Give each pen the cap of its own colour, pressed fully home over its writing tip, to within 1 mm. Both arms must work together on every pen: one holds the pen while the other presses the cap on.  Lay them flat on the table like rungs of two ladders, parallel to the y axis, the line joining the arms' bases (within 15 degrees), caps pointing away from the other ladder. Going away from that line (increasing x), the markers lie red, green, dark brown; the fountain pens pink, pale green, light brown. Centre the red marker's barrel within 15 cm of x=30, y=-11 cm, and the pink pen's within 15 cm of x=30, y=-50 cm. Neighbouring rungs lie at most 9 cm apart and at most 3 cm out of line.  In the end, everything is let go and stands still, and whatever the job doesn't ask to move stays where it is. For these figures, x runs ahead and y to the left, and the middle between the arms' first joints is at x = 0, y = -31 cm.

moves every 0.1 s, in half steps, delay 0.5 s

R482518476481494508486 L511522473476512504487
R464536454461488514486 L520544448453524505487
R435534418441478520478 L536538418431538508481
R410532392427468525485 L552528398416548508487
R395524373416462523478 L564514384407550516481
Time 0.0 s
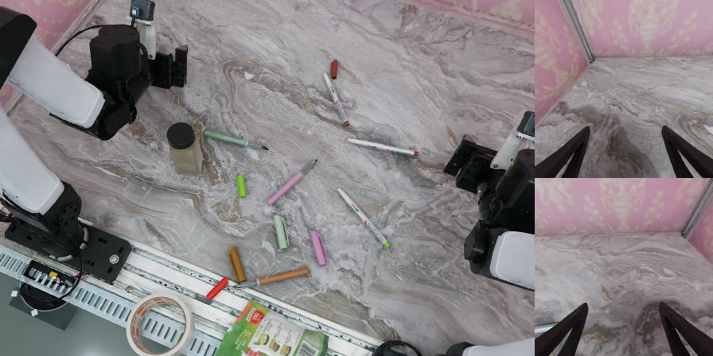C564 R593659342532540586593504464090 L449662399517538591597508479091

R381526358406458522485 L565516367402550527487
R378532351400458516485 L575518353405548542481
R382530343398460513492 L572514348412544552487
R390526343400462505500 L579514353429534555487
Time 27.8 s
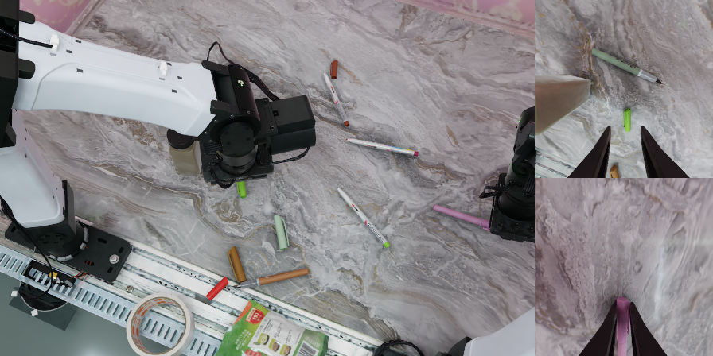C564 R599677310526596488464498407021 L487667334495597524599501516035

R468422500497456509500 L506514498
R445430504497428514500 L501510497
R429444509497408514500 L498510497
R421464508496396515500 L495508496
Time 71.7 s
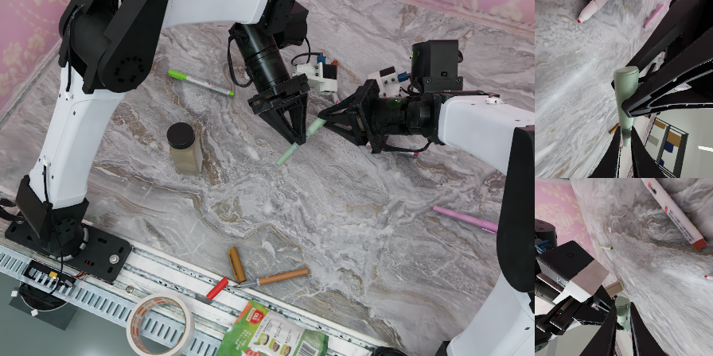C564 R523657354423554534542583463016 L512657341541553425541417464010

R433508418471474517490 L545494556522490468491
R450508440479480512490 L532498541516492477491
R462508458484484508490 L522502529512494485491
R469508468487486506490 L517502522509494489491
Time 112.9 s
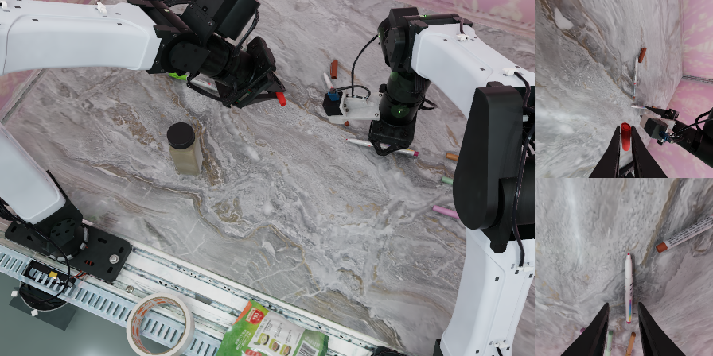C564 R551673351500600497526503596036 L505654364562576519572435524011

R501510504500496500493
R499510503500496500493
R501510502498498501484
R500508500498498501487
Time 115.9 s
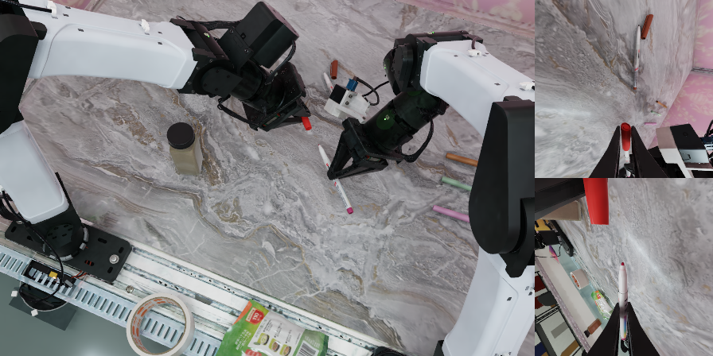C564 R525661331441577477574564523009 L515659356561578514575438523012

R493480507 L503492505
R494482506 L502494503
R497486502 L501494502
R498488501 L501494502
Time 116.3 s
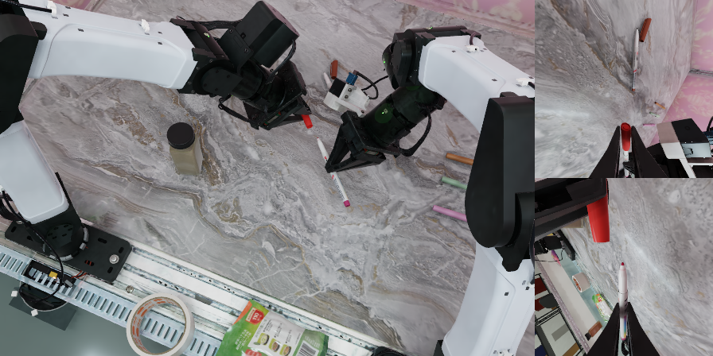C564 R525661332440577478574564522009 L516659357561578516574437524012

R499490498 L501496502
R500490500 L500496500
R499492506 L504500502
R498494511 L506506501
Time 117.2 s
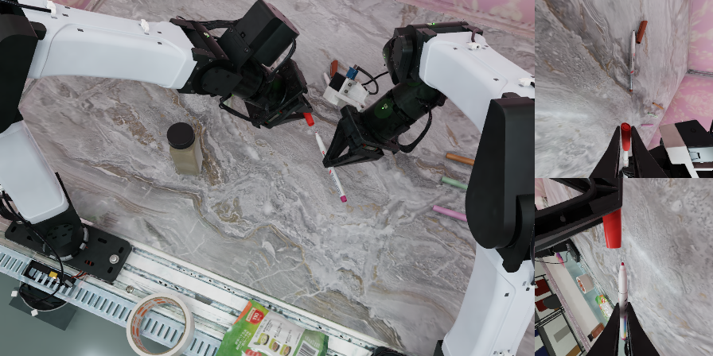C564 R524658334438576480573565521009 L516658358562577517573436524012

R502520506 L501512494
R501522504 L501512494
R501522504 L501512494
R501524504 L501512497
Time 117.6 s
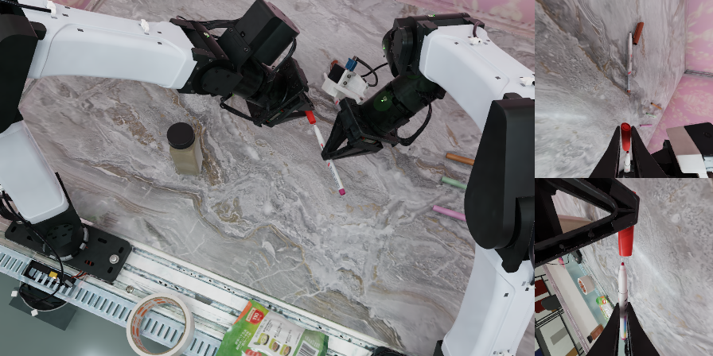C564 R523656336438576482572565523009 L517658358563576518572435523012

R501522504 L501510497
R501516504 L499506498
R501508504
hold
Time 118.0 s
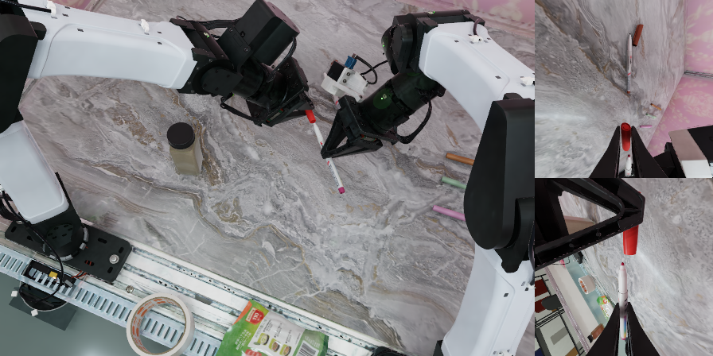C564 R523655336438576481572565523009 L517658359563576519572435523012

hold
hold
hold
R501500504
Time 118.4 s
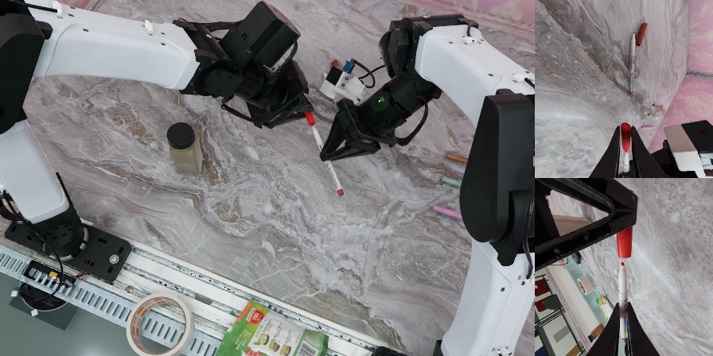C564 R522658336438576480573565521009 L517659358562577518573436524012

R499500510
R497500514
R496500515
R497500509
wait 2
R499500496
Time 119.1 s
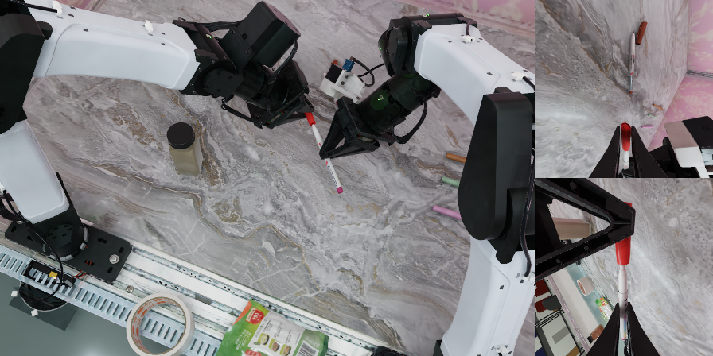C564 R522658338438576481573565522009 L517659358562576518573435524012

R499500496
R499500496
R502500496
hold
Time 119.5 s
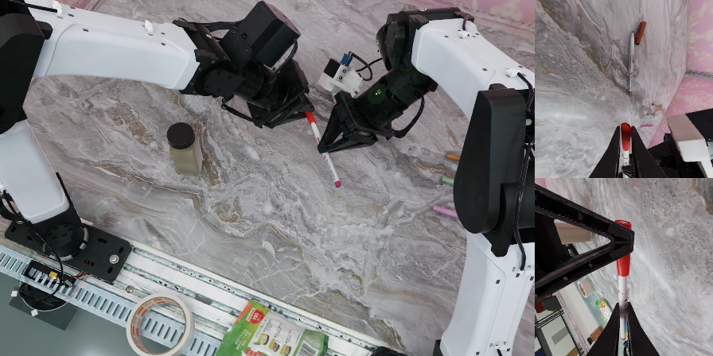C564 R522658340438576481572565522009 L517659358562576518572435524012

hold
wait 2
R499500503 L501500497
R499500506 L501500494
R497500517503500501493 L503500483498502501490
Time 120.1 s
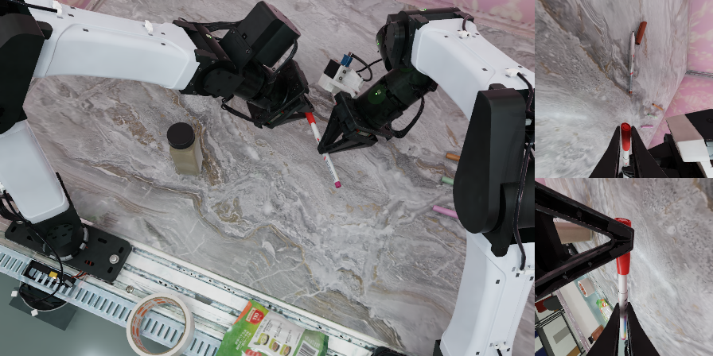C564 R522658340438576480573565521009 L517659358562576518573435524012

R495498525507500503493 L505502475496504501490
R492496534512500504493 L509502460493508500490
R490494543518500505493 L510504450489510498490
R489492551522498507493 L510504443487512499490
R487488559526498507493 L511504435484514498490
R485486568532500508493 L512504425482518498490
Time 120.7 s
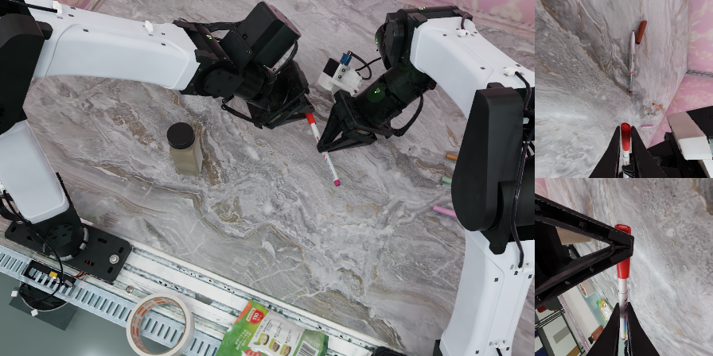C564 R521658341438576480572565521009 L517659358562576517573435523012

R484482576536502510493 L516504412481524496490
R482480584539504512493 L517504400478528496490
R480476595545504513493 L518504391475532495490
R480474595546504515493 L518502391475534495490
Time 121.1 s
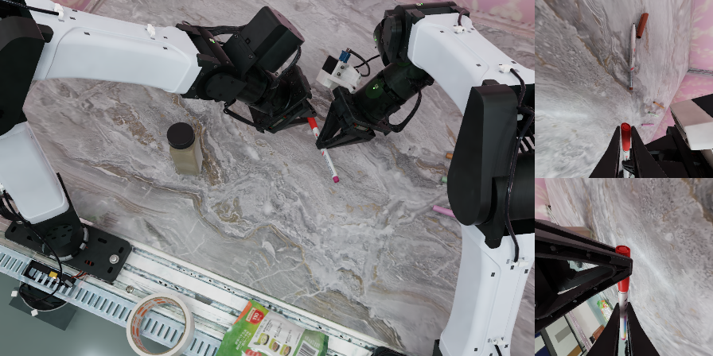C564 R521658342438575480573566521009 L518659356562577516573436523012

R481474597546504515493 L518502391475534495490
R486480572535504513493 L514500421483526497490
R489486551528504510493 L510500443489520498490
R489490541526506509493 L509500456493518497490
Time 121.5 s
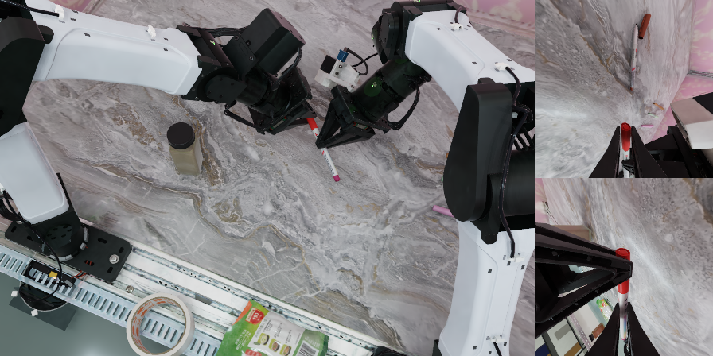C564 R521659342439576478573565521009 L518660356561577517573436526012

R493492529519506507493 L506498469496512498490
R495494518513504505493 L505496482499510498490
R501492512511504502493 L506490494503506498490
R502492506507504500493 L504490499505504497490
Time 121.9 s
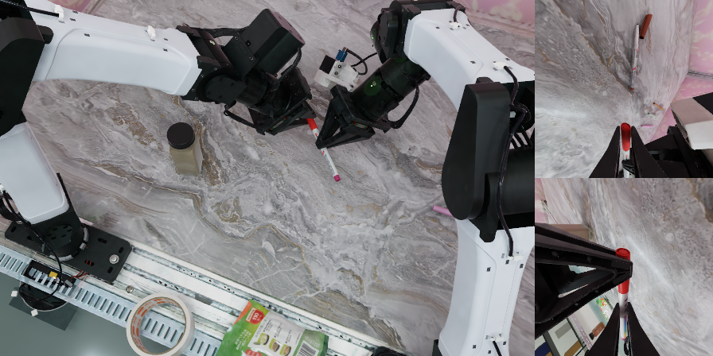C564 R521658342439576477573565522009 L518660356561577517572436526012

R506492501504504499493 L504488507505502497490
R506492498503504498493 L503486512507500496490
R508492497503504498493 L503486512507502496490
R507492493502504496493 L503486515508500497490
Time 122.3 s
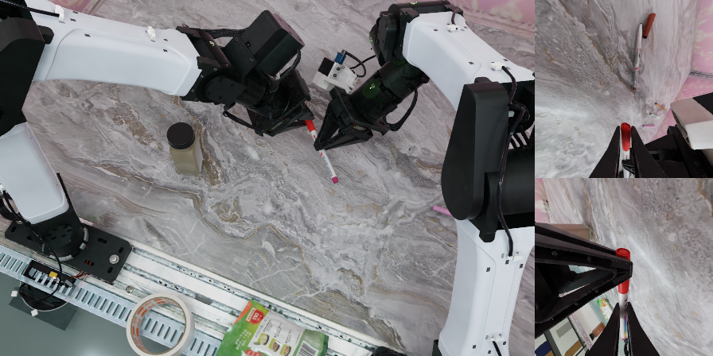C564 R520659342438575476572566521009 L517660355560578517573437527012

R510492486499504496493 L503484519509498496490
R512492482498502494493 L502482525511496495490
R512492482496502493493 L504482524511496495490
R512490482496502493493 L504482524509496496490
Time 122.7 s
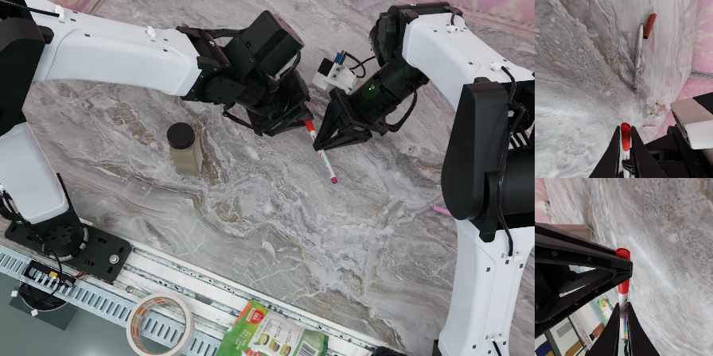C564 R520660342437574477571567521009 L517661355560578517574438526012

R512490482496502493493 L504482524509496496490
R512492482496502493493 L504482524509496496490
R512490482496502493493 L504482524509496496490
R512490482496502493493 L504482524509496496490
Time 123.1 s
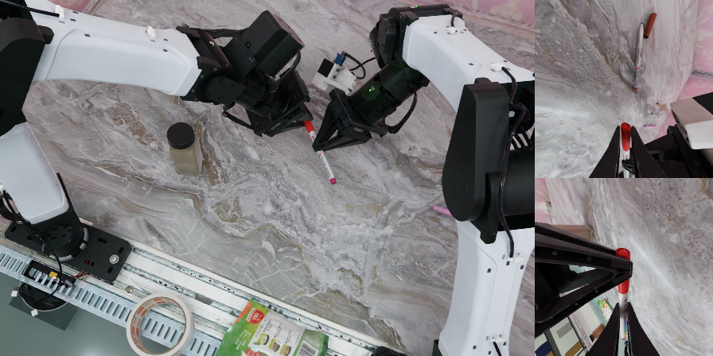C564 R520660342437574477571567521009 L517661355560578517574438526012

R512492482496502493493 L504482524509496496490
R510492483496500493493 L501484523509496496490
R508494483495500496493 L501486523509494496490
R503496483493498497493 L497490521508494497490
R502498482493498500493 L497492521506494498490
R502498482493498500493 L495492521506492498490
R503498483492498498493 L496492519506492498490
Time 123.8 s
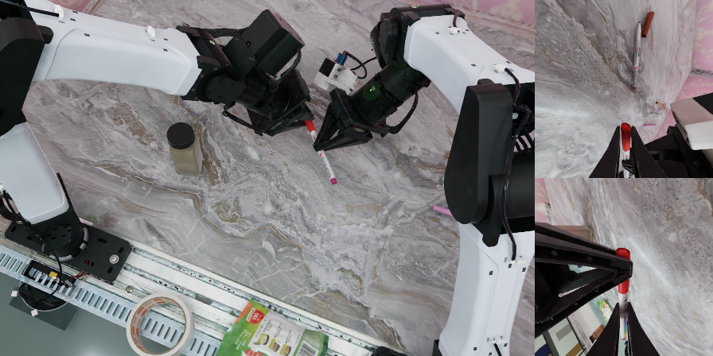C564 R520659342438575479572566521009 L517660355561578516574437524012

R499498498497498499493 L499496503502498499490
R496498512503500501493 L504498485497502499490
R499498510503500501517 L503498491500500500490
R499500506500500500517 L501498494
R502496506500500500524 L501498494
R500494517505500504511 L505498487
R513474530509500506506 L508498480496506498490
R525456541512500507500 L510496476493506497490
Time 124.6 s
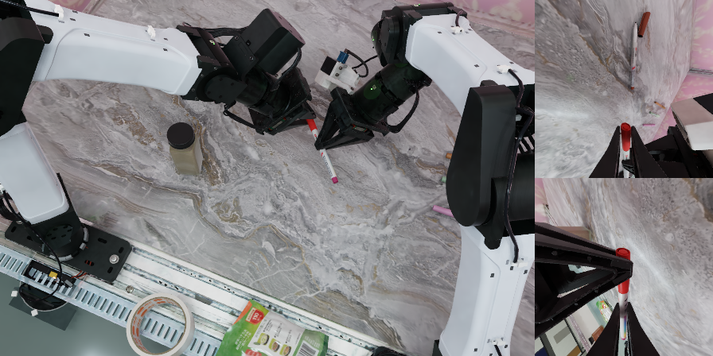C564 R521659342439576480573565521010 L518660355561577517574436524011

R545464585533500485500 L482502481491500504490
R558486618548498463500 L456508484485496510490
R549510655568504447500 L405514499478478522490
R541524682581510441500 L362522511472464533490
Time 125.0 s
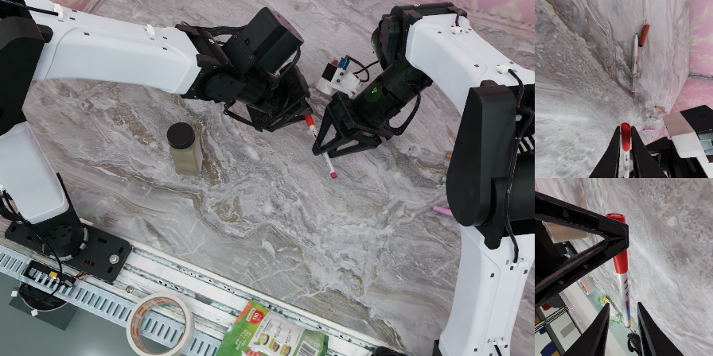C564 R522658338440576475575564517034 L517660358559578521574437524011

R524534694587520444500 L333532513464454543490
R512522704598524449500 L319540511457448548490
R501530680591526460500 L317540507453444548490
R496526662586526471500 L323532508452444547490
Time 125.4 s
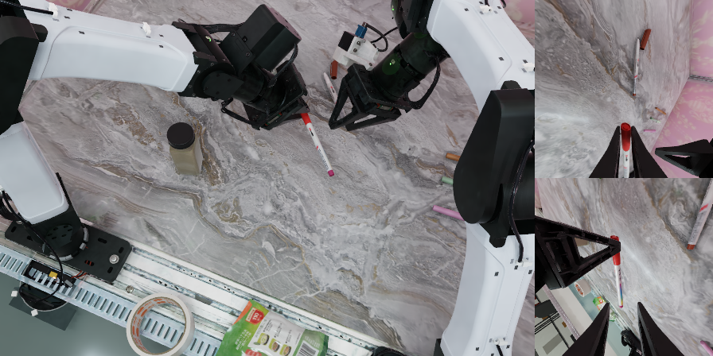C564 R529649348449585487581553525035 L514659359558579522574438526011

R491520619566516487500 L330522513452442544490
R485516585547508498500 L333524513450442541490
R484494569535502505500 L340540516448442537490
R482478563531500506500 L345548517447442533490
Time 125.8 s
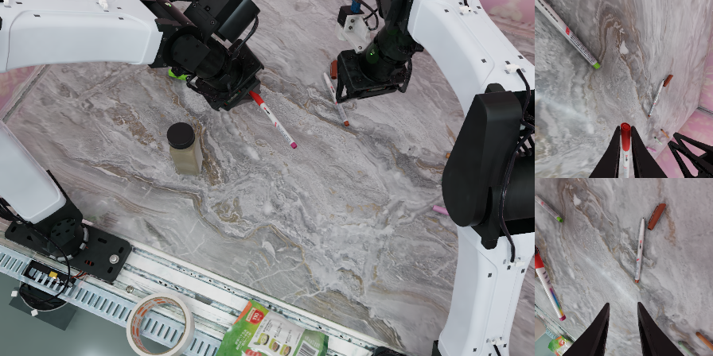C564 R534656364473596512592521532035 L494659367541587526573451547011

R481472561529500507500 L401568496458460523490
R482474556526500507500 L454586475468480514490
R481474554526500507500 L494580456476494507490
R481474551524500508500 L505570458481498503490
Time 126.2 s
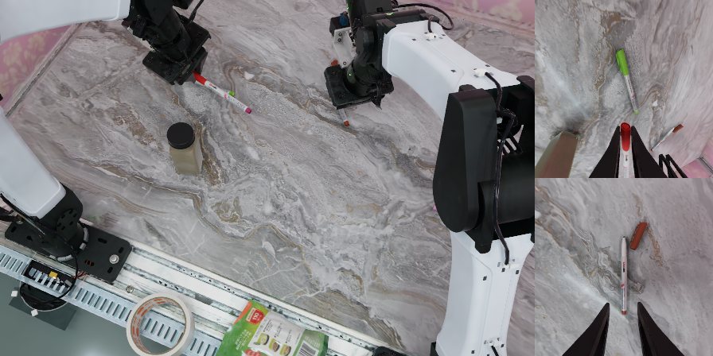C564 R535668373489594532596501528035 L464661379514597519556477579011

R481476547523498506500 L507550464484498501490
R484480540518498505500 L507538467486498500490
R488484532515498504500 L506532462484498501490
R492486524511500502500 L504530459482500502490
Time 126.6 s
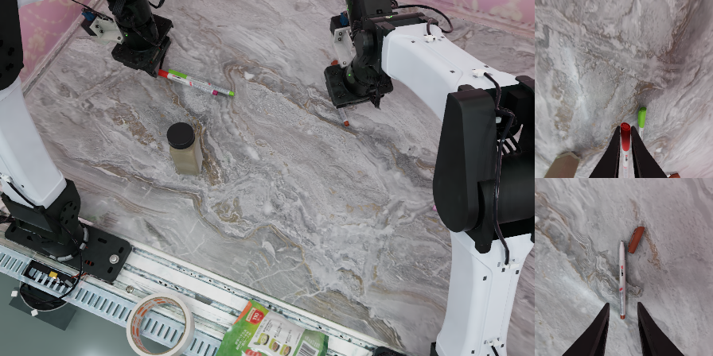C564 R535668374490593534596501527035 L447669386500600507539493592011

R497492517508500502500 L503528457482500502490
R498496508 L501528456481500503490
L503528455481500503490
L502522460482498502490
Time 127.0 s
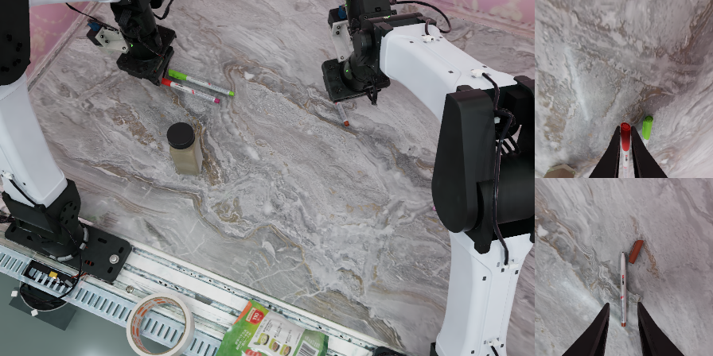C564 R533667378488591540596500528035 L448673386500600507539493592011

L502512470487498502490
L500504483492498498490
R501504497 L503500491
L503500493
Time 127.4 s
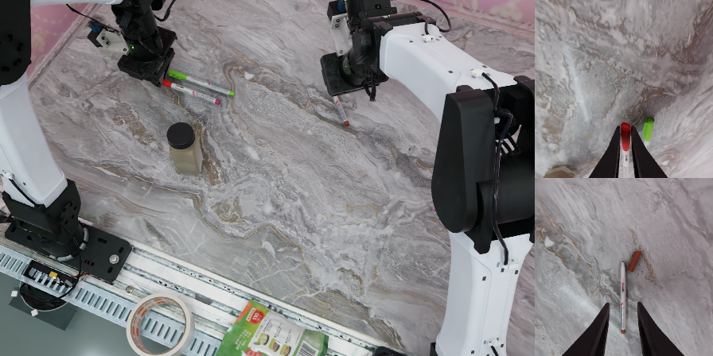C564 R533665381488589544596500528035 L448675385500600506539494592011

hold
hold
hold
hold
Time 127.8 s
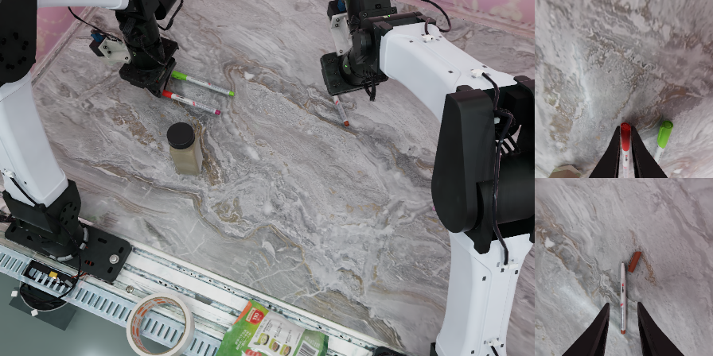C564 R533665381488589545596500528035 L448677381498600500538500592011

hold
hold
R500508500513502505500
R498514501530502509500
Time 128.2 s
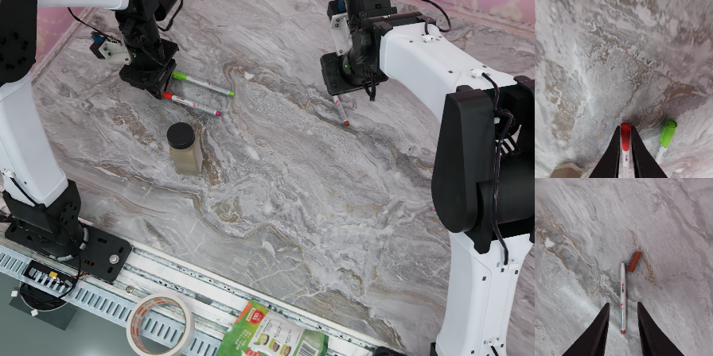C564 R533665381488589545596500528035 L448677380499600499538501592011

R498524501534502511500
R495508518539502512500
R490494538538502510500
R491496537533500509500
R491496530524500508500
R495508521515500504500
R496510512509500503500
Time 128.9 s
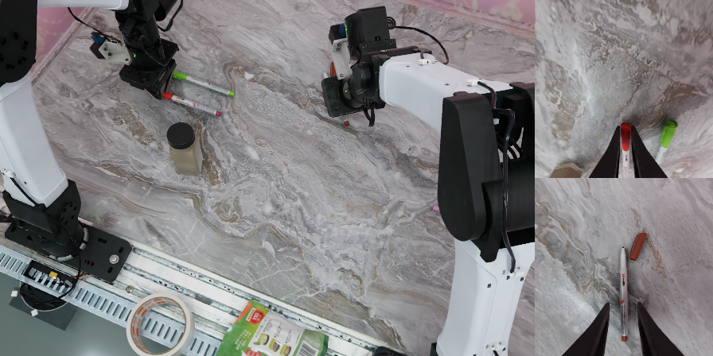C564 R534674376487587548596500527035 L448677380499600499538501592011

R497512507
R497518499
R498520497
R499520496498500501494 L499500503502500499514
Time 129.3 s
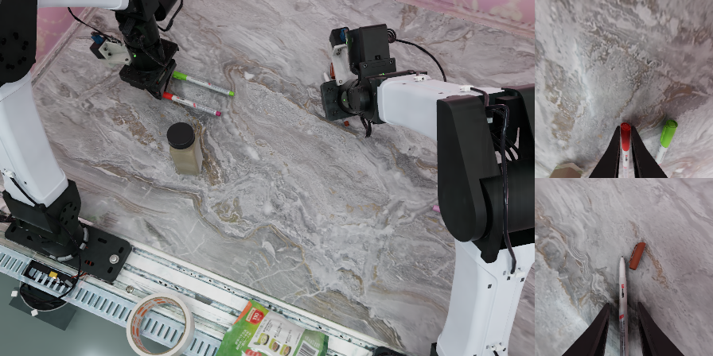C564 R533675379485580559597499526035 L448677380499600499538501592012

R499520496496500501494 L499500503502500499505
R499516496496498501485 L499500503502500499505
R501508497498498501488 L502498503
R500500500500500500477 L501496502500500500519
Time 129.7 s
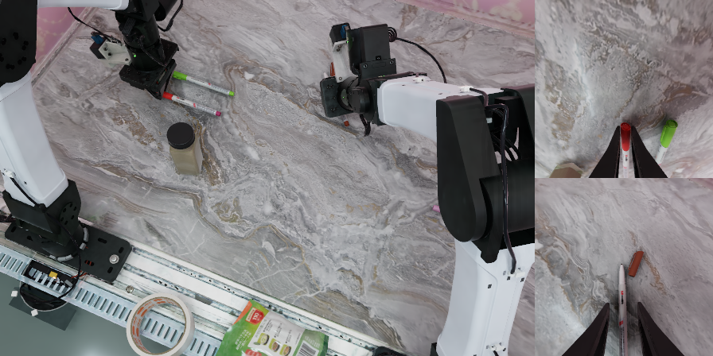C564 R532674381484577562597499526035 L448677380499600499538501592012

R502502499500500500482 L501496502500500500519
R502502499500500500492 L501476502500500500510
R502502499499500498493 L501456502
R502486499499500498492 L522432507506514506500
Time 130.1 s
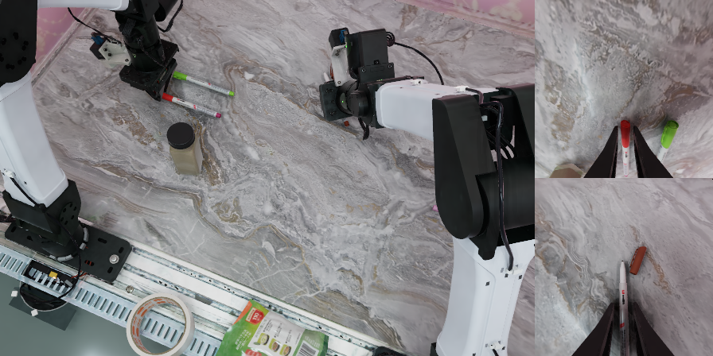C564 R532677381484578561597500526021 L448677380499600499538501592017

R502472499 L542414515514528510500
R502448499 L588424527524552518500
R502422499 L618440536532570522500
R497404459486488514493 L639458542535578527500
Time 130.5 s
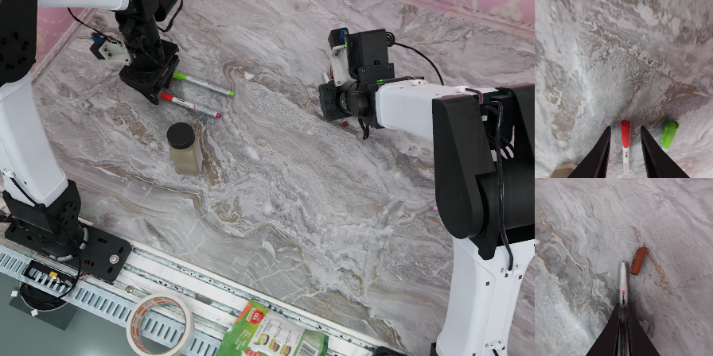C564 R532676381483577561596500526009 L448677380499600498538502592036

R490386425472478531493 L642476547535580530500
R493378386465470555493 L640486550537578533500
R506384366461468572493 L642486554540576531500
R519404350463472585493 L647482558544574530500
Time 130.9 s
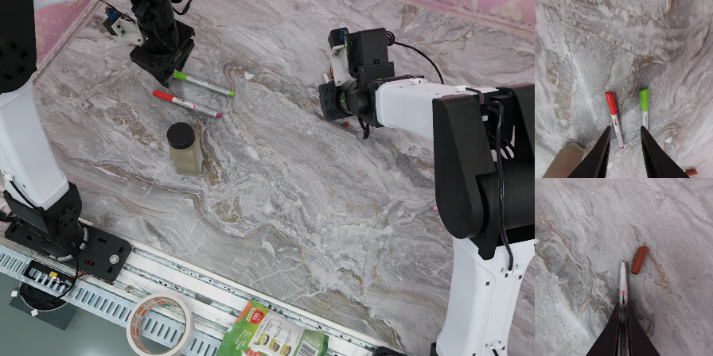C564 R532676380484579560596500526009 L459665383498600508553495584036

R519424335464474594493 L653482559546574529500
R513442344472480591493 L657484561548572528500
R510442361483488589493 L658486560548570528500
R506448397492494568493 L653496556546562522500
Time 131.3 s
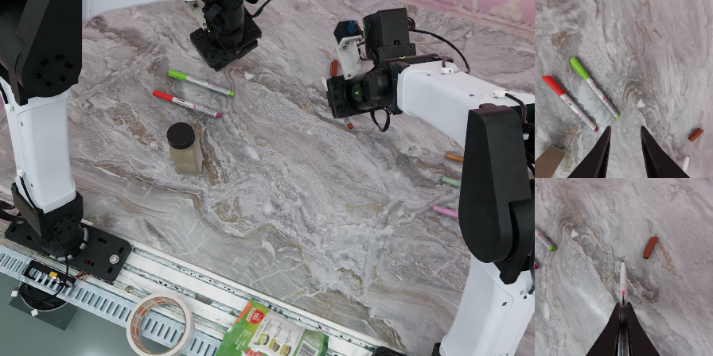C564 R531665370466582547592519533009 L485661387495596526584490553036

R504452427499498549493 L648504552546554518500
R496454462506498530493 L592528537532534512500
R493458478509496518493 L546546525520516508500
R492460488511496512493 L511536517511504505500
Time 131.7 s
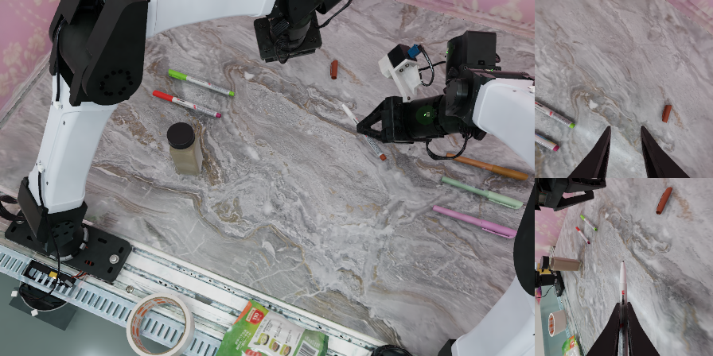C564 R539659348433568530574560529009 L510659393500589546599493514036

R496462493508498509493 L503524519509500503500
R497466492507498507493 L503516519508498502500
R498466494506500506493 L501516516507498503500
R498472494506500506493 L500518514507498503500
